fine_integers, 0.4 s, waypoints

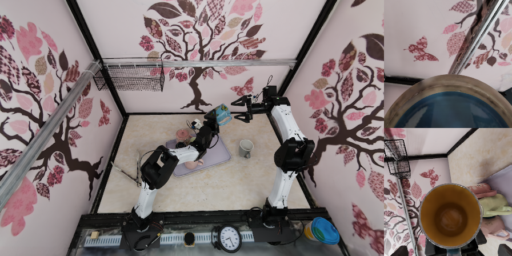R 471 -180 294, 29 88 -38, -13 -35 -93, 92. L 465 -75 255, 91 -39 12, -1 27 96, 86. Camera -138 75 877, 64 -2 -76, -3 -100 0
47121,-17964,29366,-19346,3283,-1992,9242,46494,-7489,25513,11354,9712,7426,8558

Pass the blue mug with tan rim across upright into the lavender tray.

48192,-15124,28849,-19289,3392,-2193,9360,46494,-7489,25513,11354,9712,7426,6628
